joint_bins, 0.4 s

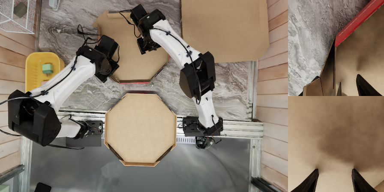R joints 34 140 121 -70 1 12, 395 -44 15, -1 -1 -100, 36 -93 0, 59. L joints -28 104 67 -54 -1 -75, 276 159 28, 0 3 -100, 72 -69 -2, 61. Camera 139 -13 739, 2 0 -100, -3 -100 0

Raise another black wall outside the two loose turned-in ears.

128 127 127 129 128 128 164 126 133 141 119 127 126 152
